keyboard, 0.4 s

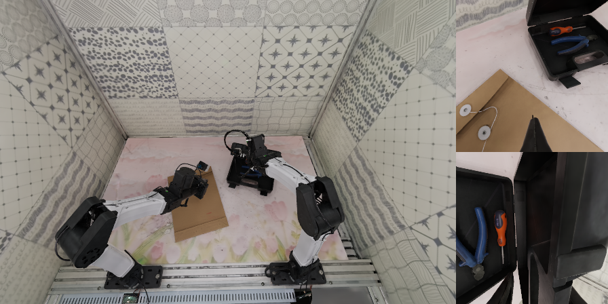R 132 710 584, 7 66 75, 16 -75 64, 46. L -103 754 452, 45 60 66, 82 0 -57, 0. Camera 874, 0 77 64, 100 0 0

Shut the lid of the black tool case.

R> a11 f37 s40 i8 q1 l3 x1
